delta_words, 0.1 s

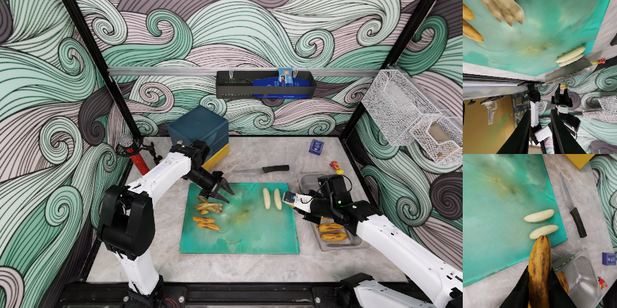R 243 681 334, -36 80 48, 32 -38 87, 25. L -10 636 343, 72 65 -23, 50 -26 83, 28. Camera 799, 0 76 65, 100 0 0

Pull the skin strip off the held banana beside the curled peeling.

R left 25 up 18 away 6 tipaway 10 cw 10 tipleft 3 close 1 L right 28 up 9 away 4 tipaway 2 cw 5 tipright 4 open 1
